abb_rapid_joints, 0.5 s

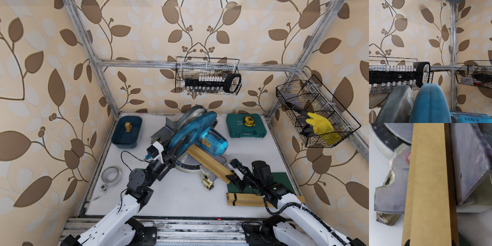R joints 19 53 26 -16 -21 -19, 239 -155 115, 52 57 -63, 74 -68 0, 30. L joints -30 54 28 52 11 -5, 262 114 387, 66 -61 44, -68 -73 0, 30. Camera -92 96 909, 65 -2 -76, -1 -100 2
T_ROB_R: MoveAbsJ [19.2,53.0,26.1,-16.1,-21.3,-19.0], vmax, fine, tool0;
T_ROB_R: g_MoveTo 29.9;
T_ROB_L: MoveAbsJ [-30.3,53.9,28.1,51.7,11.0,-5.4], vmax, fine, tool0;
T_ROB_L: g_MoveTo 30.2;

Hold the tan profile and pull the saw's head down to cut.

T_ROB_R: g_MoveTo 9.2;
T_ROB_L: MoveAbsJ [-32.1,58.0,53.3,17.6,10.1,-2.6], vmax, fine, tool0;
T_ROB_L: g_MoveTo 20.0;
